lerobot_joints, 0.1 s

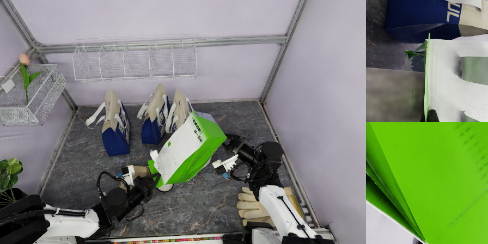R joints -6 59 24 39 -54 -107, 309 -206 262, 69 73 4, -27 21 94, 0. L joints -57 80 10 62 -14 -87, 224 31 133, 72 -67 -15, 7 -15 99, 2. Camera -88 -67 824, 64 -1 -77, -4 -100 -2
{"right_j1.pos": -6.4, "right_j2.pos": 59.4, "right_j3.pos": 24.3, "right_j4.pos": 38.7, "right_j5.pos": -53.7, "right_j6.pos": -107.1, "right_grip.pos": 0, "left_j1.pos": -56.6, "left_j2.pos": 79.7, "left_j3.pos": 10.4, "left_j4.pos": 61.8, "left_j5.pos": -13.8, "left_j6.pos": -87.1, "left_grip.pos": 2}

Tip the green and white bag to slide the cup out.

{"right_j1.pos": -8.6, "right_j2.pos": 60.3, "right_j3.pos": 24.7, "right_j4.pos": 38.8, "right_j5.pos": -54.6, "right_j6.pos": -106.5, "right_grip.pos": 0, "left_j1.pos": -57.2, "left_j2.pos": 80.2, "left_j3.pos": 12.6, "left_j4.pos": 58.8, "left_j5.pos": -14.8, "left_j6.pos": -87.3, "left_grip.pos": 0}
